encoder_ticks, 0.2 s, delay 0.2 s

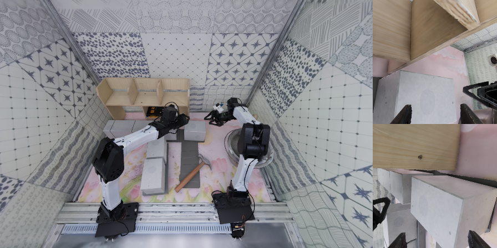R joints -11 114 95 -54 -52 6, 450 -246 171, 29 75 -59, 1 -62 -78, 60. L joints -42 115 92 -5 2 -49, 449 -87 200, 62 -61 -50, -15 -71 69, 48. Camera -75 -44 804, 63 -6 -78, -10 -100 0
1921,3345,3132,1430,1455,2119,60,1575,3358,3091,1990,2073,1494,48

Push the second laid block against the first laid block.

1903,3368,3135,1321,1452,2004,56,1598,3311,3037,1930,2083,1511,70
